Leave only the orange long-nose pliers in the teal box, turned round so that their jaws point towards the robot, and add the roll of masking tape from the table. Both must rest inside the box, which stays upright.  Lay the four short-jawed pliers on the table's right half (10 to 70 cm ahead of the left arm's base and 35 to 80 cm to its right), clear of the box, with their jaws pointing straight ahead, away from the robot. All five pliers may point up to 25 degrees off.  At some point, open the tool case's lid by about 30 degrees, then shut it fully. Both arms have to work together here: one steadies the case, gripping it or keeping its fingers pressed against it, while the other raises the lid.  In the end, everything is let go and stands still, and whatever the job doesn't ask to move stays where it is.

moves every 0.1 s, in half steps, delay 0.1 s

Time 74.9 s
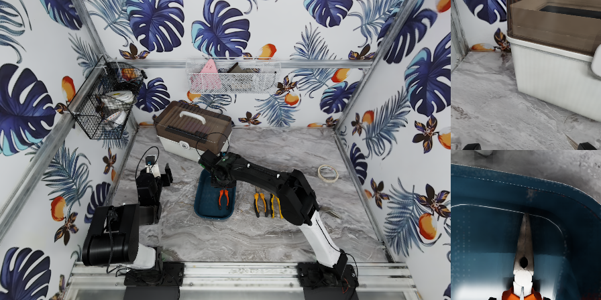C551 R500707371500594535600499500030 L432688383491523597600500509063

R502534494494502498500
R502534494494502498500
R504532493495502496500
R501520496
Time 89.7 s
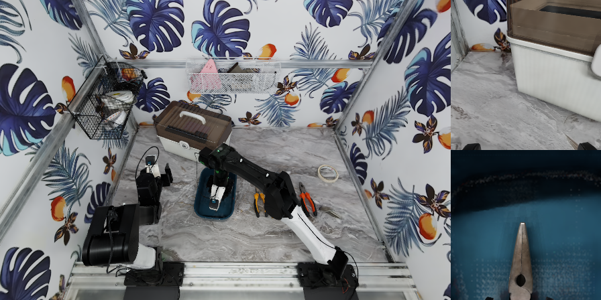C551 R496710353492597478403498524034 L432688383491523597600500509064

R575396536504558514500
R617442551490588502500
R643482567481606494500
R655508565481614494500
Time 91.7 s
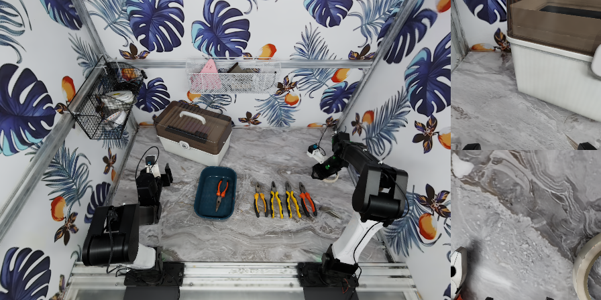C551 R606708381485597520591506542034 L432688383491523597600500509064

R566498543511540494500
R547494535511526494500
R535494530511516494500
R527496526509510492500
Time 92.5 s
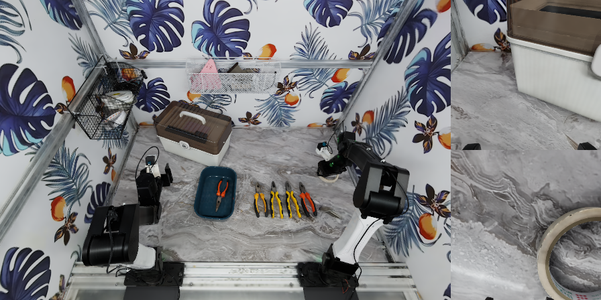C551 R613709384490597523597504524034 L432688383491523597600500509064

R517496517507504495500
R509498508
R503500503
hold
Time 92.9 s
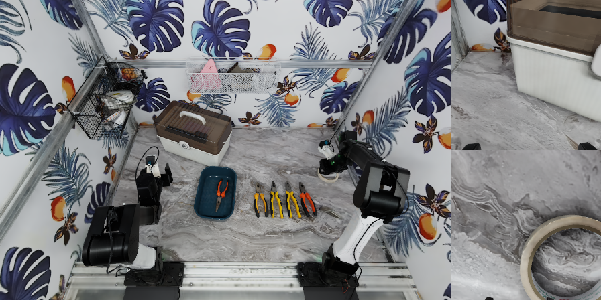C551 R615708387493596526598501522034 L432688383491523597600500509064

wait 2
R500514500
R502528501
R502540504
R500546503
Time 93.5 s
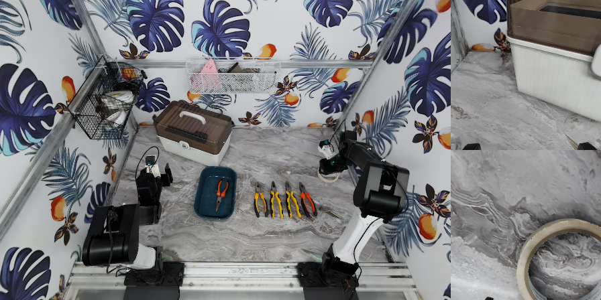C551 R616709388494596527598500522034 L432688383491523597600500509064

R497548503
R496546505
R495542503
R493538502
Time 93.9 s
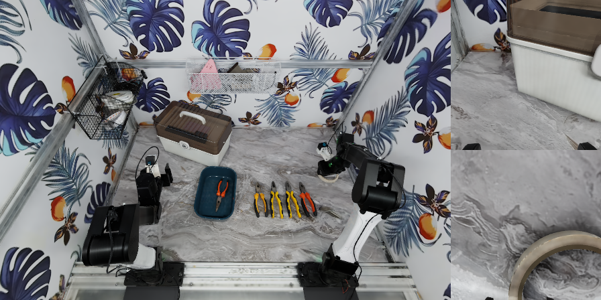C551 R616715389493596527598500522034 L432688383491523597600500509064

R491528498
R491520495
R491514492
R491512489
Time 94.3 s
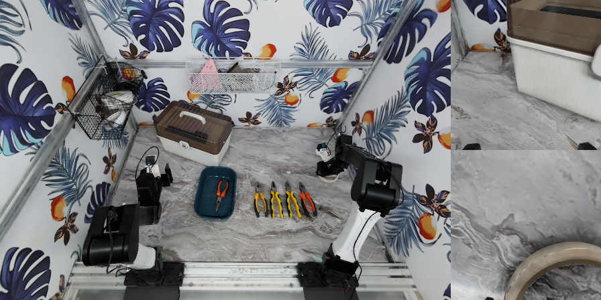C551 R617718391494596528598500521034 L432688383491523597600500509064

R489512488
R489514488
R491510489
R495506493
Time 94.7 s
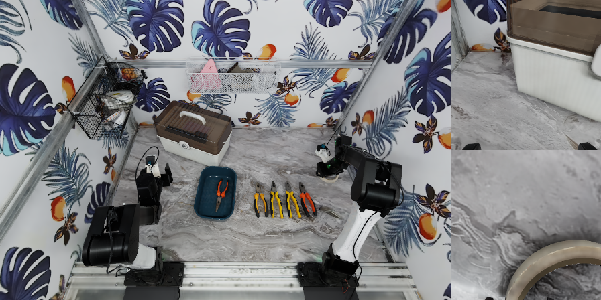C551 R617719390493596527598501521034 L432688383491523597600500509064

R498502496
hold
hold
hold
R500500500500500500467
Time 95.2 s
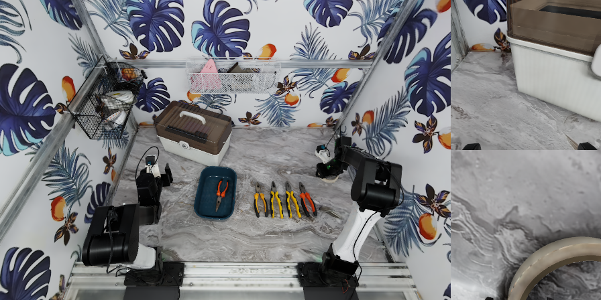C551 R616719389493596526598501521034 L432688383491523597600500509064

R500500500500500500467
R500500500500500500486
R500500500500500500490
R500500500500500500490
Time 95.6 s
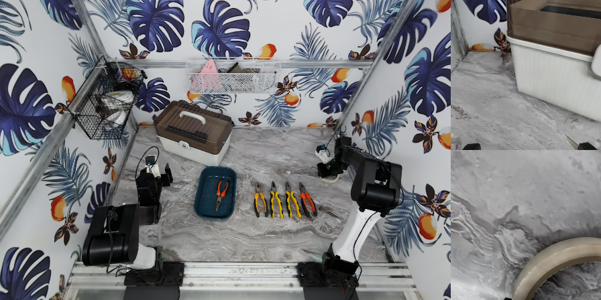C551 R616719389493596526598501521011 L432688383491523597600500509064

R500500500500500500490
R500488500
R500474500
R489452498
R478430495
R456416493
R437406490507502498490
R436412492508502497490
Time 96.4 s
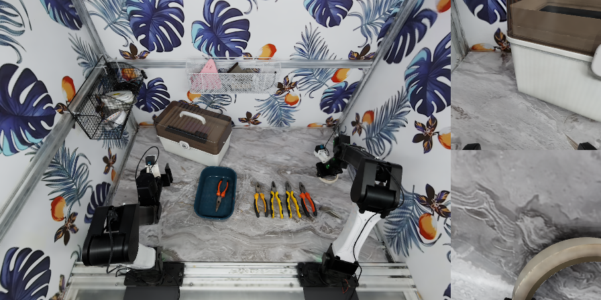C551 R612715387492597523598503521011 L432688383491523597600500509064

R442428487507504498490
R463452484501506498490
R476468482498506499490
R489474488
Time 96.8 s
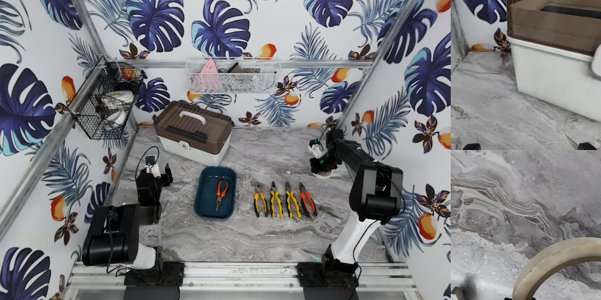C551 R603707387493596526598501522011 L432688383491523597600500509064

R495474493
R497472497504502498490
R498472499507502498490
R498472499507500498490
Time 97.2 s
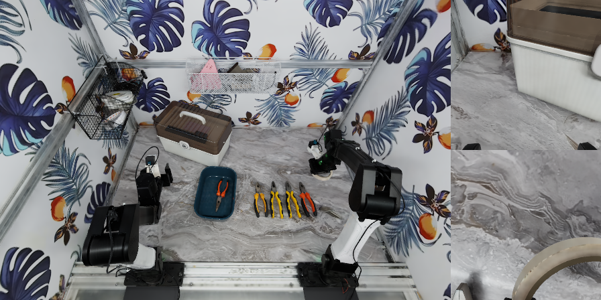C551 R602707385493597523598502520011 L432688383491523597600500509064

R497476500507500498490
R499486502
hold
hold
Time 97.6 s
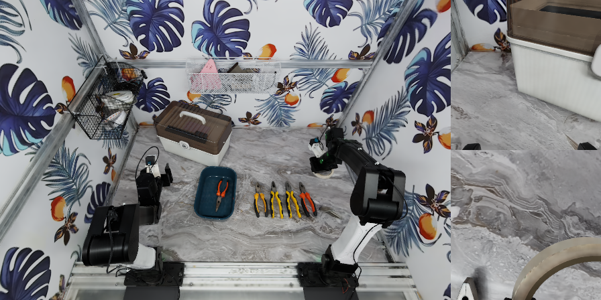C551 R602703385494596527598501520011 L432688383491523597600500509064

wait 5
R487500497
R474498493
R448492487
R429482484503502500490
R405474476506506500490
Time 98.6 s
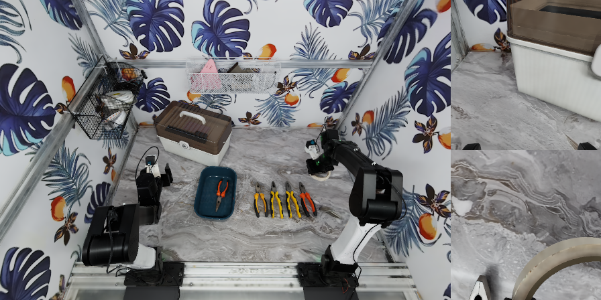C551 R597705383494597524598501521011 L432688383491523597600500509064

R389470470506508500490
R374470465503512500490
R367472464503514500490
R364474459500516500490
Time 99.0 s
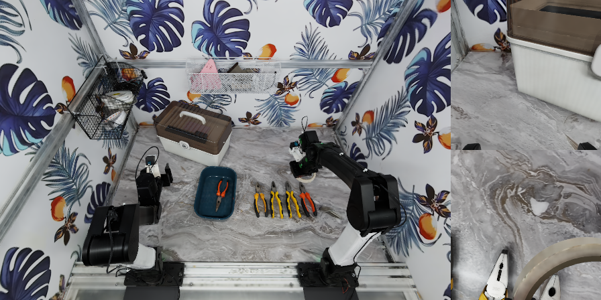C551 R576701378494596526597500523011 L432688383491523597600500509064

R366474456500518500490
R368470457500520500490
R368464466504522501490
R365470470504522501490
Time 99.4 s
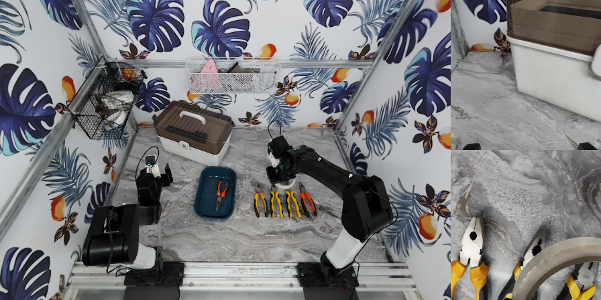C551 R551697369494597525597500522011 L432688383491523597600500509064

R364486468501522498490
R367502464498522496490
R365506463500522497490
R367506464501522498490
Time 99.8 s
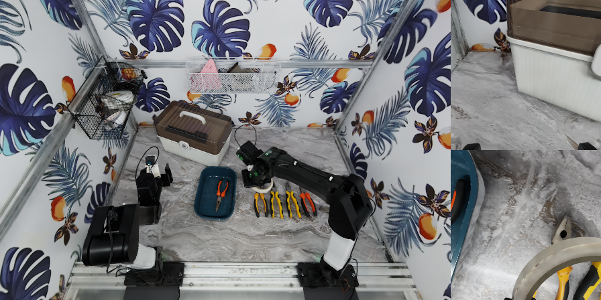C551 R526694362493596527598502519011 L432688383491523597600500509064

R366506466503520500490
R371506468501520498490
R377510468501518498490
R391512470501518496490
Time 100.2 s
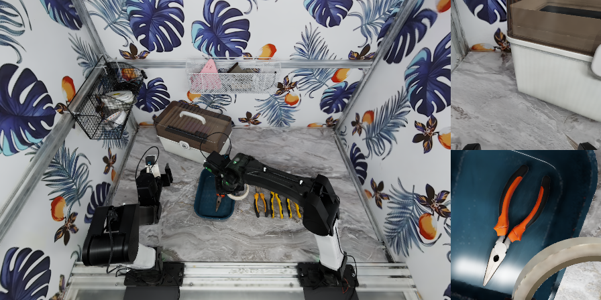C551 R500694355492596528599504515011 L432688383491523597600500509064

R406514472501516496490
R432532478501514490490
R456550483499512486490
R487568494497510482490
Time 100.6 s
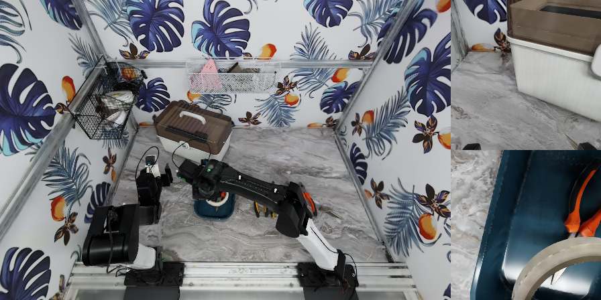C551 R481695350490595530599507511011 L432688383491523597600500509064

R506574500496508480490
R515566505497506485490
R512554508499504489490
R509550508502502491490
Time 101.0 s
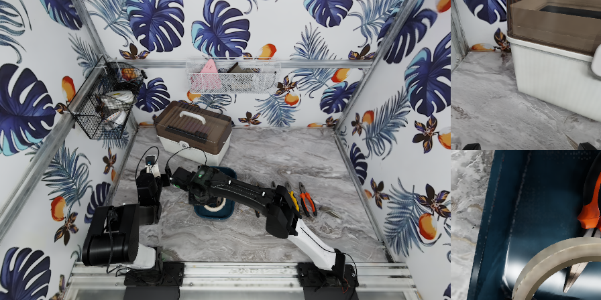C551 R480703348497596527600501508011 L432688383491523597600500509064

R504548511502502494490
R502548513
R501544511
R502542513
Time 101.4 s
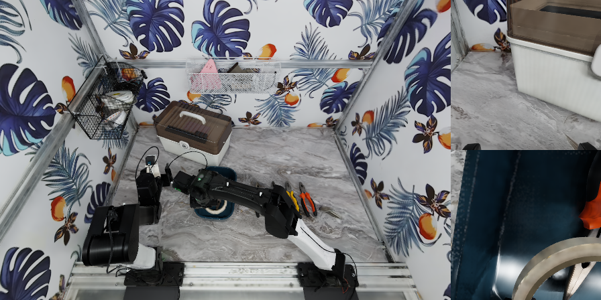C551 R481709348499597526600499508011 L432688383491523597600500509064

R502536513
R500526513
R502518513
R502516513
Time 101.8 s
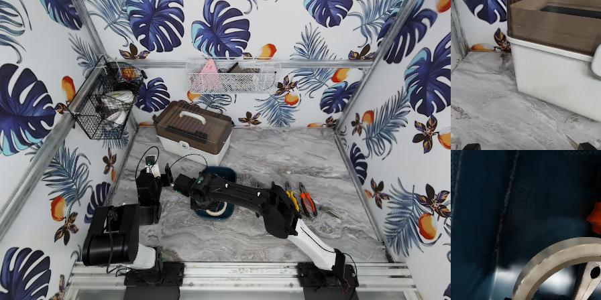C551 R481712348499597526600499508011 L432688383491523597600500509064

R506516511
R506514511504502495490
R508516509502502494490
R506514508
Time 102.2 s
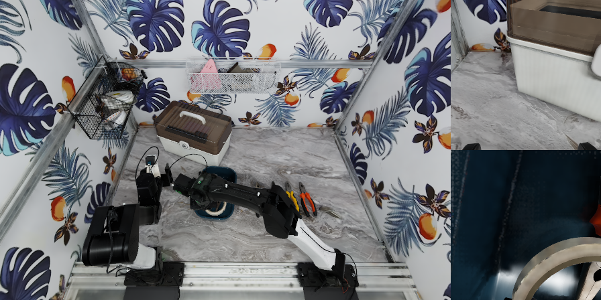C551 R481712348498596527600500508011 L432688383491523597600500509064

R506514505
R503512503
R500504503
hold
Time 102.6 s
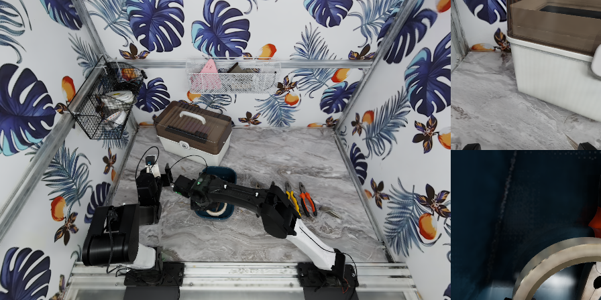C551 R481714349500596527600498508011 L432688383491523597600500509064

R496494502
R496494502
R497496500
hold
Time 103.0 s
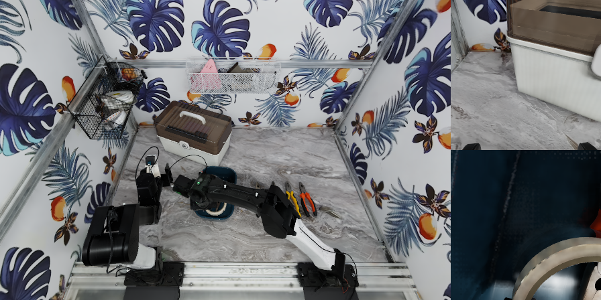C551 R481714349500596528600498508011 L432688383491523597600500509064

hold
hold
R500500500500500500518
R500500500500500500518
R500500500500500500515
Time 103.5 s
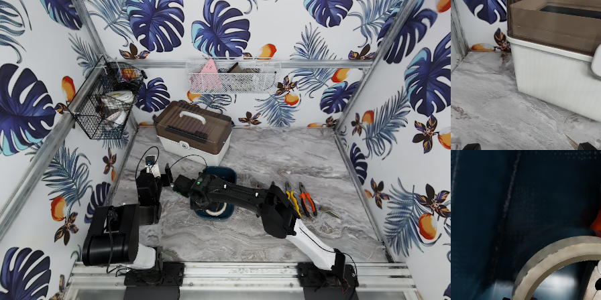C551 R481714349500596528600498508020 L432688383491523597600500509064

hold
hold
hold
R501486496
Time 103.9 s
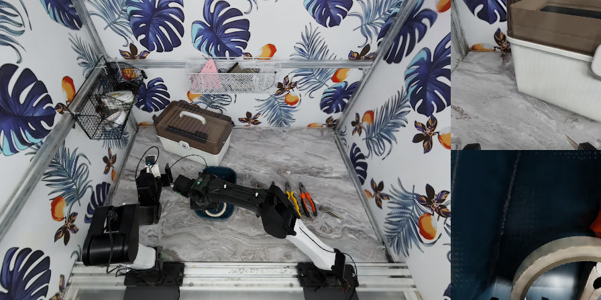C551 R481714349500596528600498508028 L432688383491523597600500509064

R502474491
R502452486
R504436483
R517420475
R529416467
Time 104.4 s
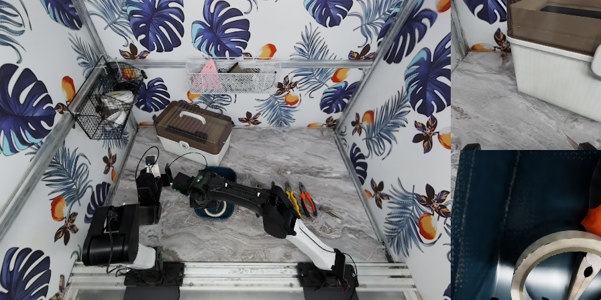C551 R481710349500596528600498507028 L432688383491523597600500509064

R552408461500498500533
R570396462500498503533
R573402468502498504517
R562414474
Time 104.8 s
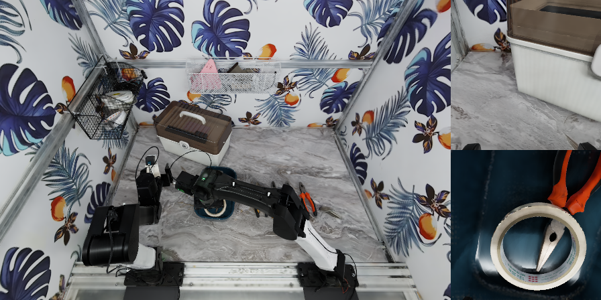C551 R488699344502596527600496507060 L432688383491523597600500509064

R545442481
R536462486
R522476490
R517480493
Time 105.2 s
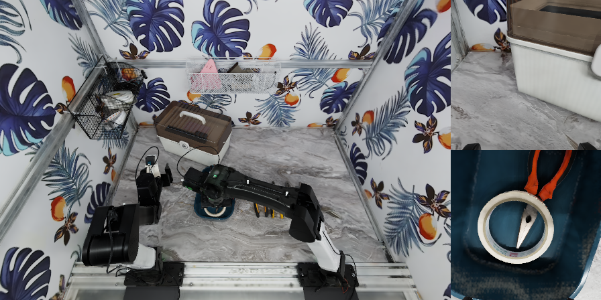C551 R494692342500596528600498507060 L432688383491523597600500509064

R514478493
R514478493
R511478494
R511476494
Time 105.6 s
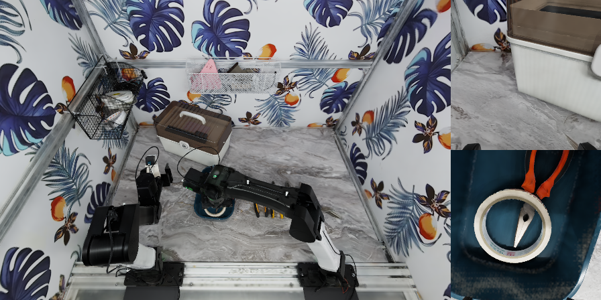C551 R495692341501596527600497507060 L432688383491523597600500509064

R507478495
R505486497
R504498498
R501506498
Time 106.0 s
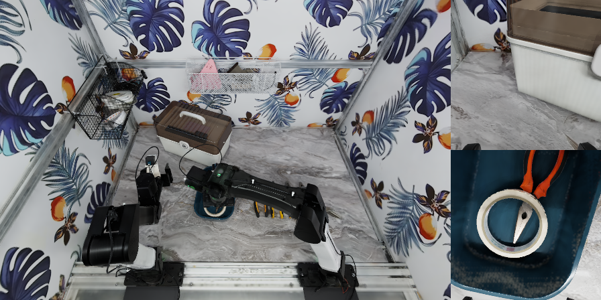C551 R496688341498596528600499507060 L432688383491523597600500509064

R500506500
R497504500
R497504500
R497504500
R497504500
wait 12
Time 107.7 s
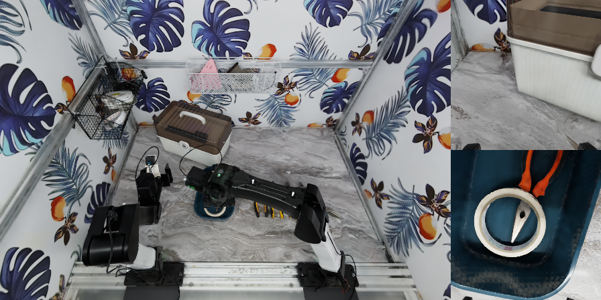C551 R496688341499596528600499508060 L432688383491523597600500509064

hold
hold
hold
hold
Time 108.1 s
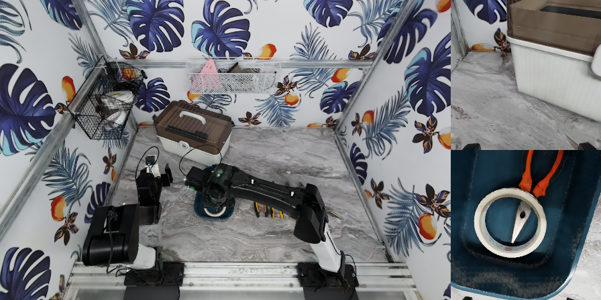C551 R496689341499596528600499508060 L432688383491523597600500509064

hold
hold
hold
hold
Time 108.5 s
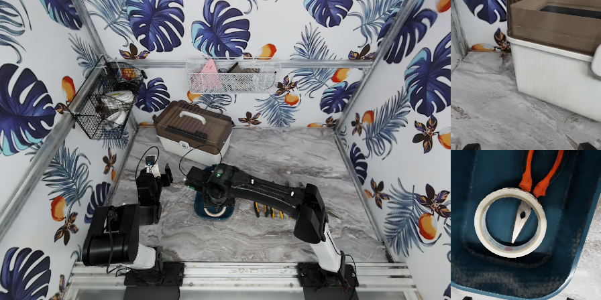C551 R496689341499596528600499508060 L432688383491523597600500509064

done
